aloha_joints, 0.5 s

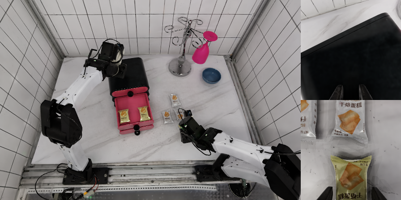R joints 44 64 22 -23 16 30, 198 -181 29, 49 8 -87, 17 -99 1, 50. L joints -18 104 93 -39 -1 -1, 469 149 201, 60 -19 -78, -31 -95 0, 22. Camera -109 22 884, 50 -2 -86, -3 -100 1
[-0.320, 1.820, 1.628, -0.686, -0.010, -0.013, 0.24, 0.760, 1.120, 0.388, -0.398, 0.287, 0.528, 0.54]

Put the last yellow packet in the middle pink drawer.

[-0.321, 1.848, 1.610, -0.705, -0.005, -0.010, 0.23, 0.761, 1.176, 0.352, -0.296, 0.296, 0.535, 0.55]
